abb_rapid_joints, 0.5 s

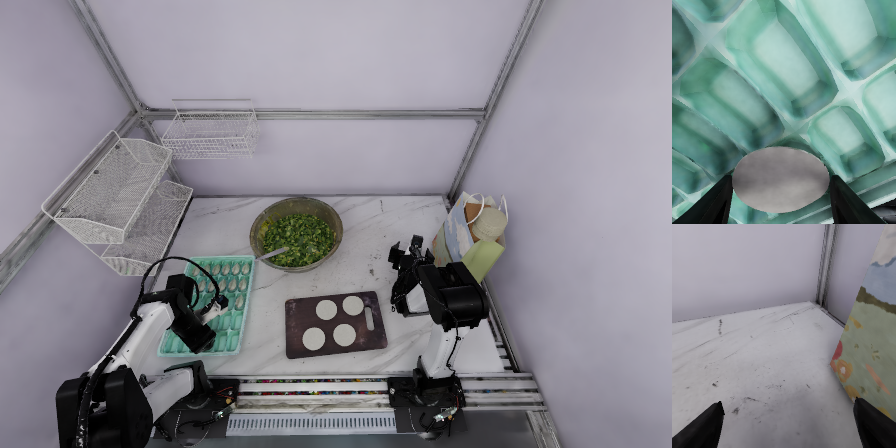R joints 6 105 24 68 25 4, 412 -328 83, 92 -33 -19, -33 -94 2, 93. L joints 11 62 33 -62 -1 49, 136 328 33, -1 0 -100, -62 -78 1, 65. Camera -131 -60 876, 64 -1 -77, -1 -100 0
T_ROB_R: MoveAbsJ [5.7,105.0,24.5,68.3,25.3,4.0], vmax, fine, tool0;
T_ROB_R: g_MoveTo 92.6;
T_ROB_L: MoveAbsJ [11.0,61.6,32.6,-61.7,-0.7,49.4], vmax, fine, tool0;
T_ROB_L: g_MoveTo 64.7;

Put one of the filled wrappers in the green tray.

T_ROB_L: MoveAbsJ [10.9,62.2,32.8,-61.4,-0.8,49.2], vmax, fine, tool0;
T_ROB_L: g_MoveTo 79.7;
